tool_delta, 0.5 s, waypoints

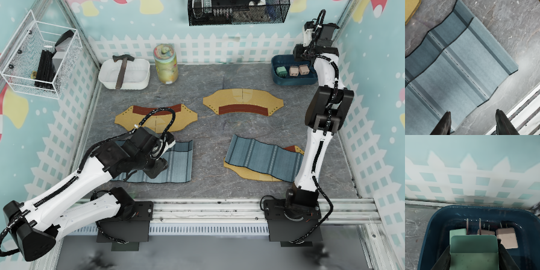R 413 734 816, -4 62 78, 100 -2 7, 40. L -164 769 310, 29 91 30, 72 0 -70, 42. Camera 902, -2 88 48, 100 2 0

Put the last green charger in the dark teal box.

R430521563498485505474 L500500500500500500499
